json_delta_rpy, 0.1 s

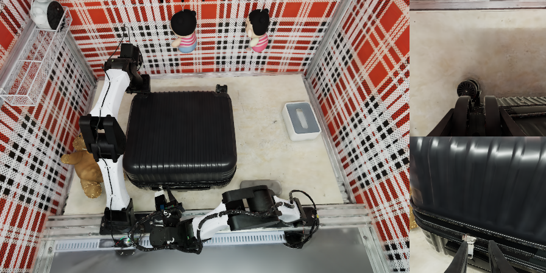R 94 158 110, 96 27 -7, 28 -96 10, 26. L 513 259 183, 43 -2 -90, -3 -100 1, 44. Camera -166 17 930, 50 -1 -86, -4 -100 -1

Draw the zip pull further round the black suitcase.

{"right": {"position": {"x": 3.7, "y": -7.3, "z": 23.1}, "rotation": {"roll": -2.2, "pitch": -0.4, "yaw": 1.3}, "grip": 0.30}, "left": {"grip": 0.00}}
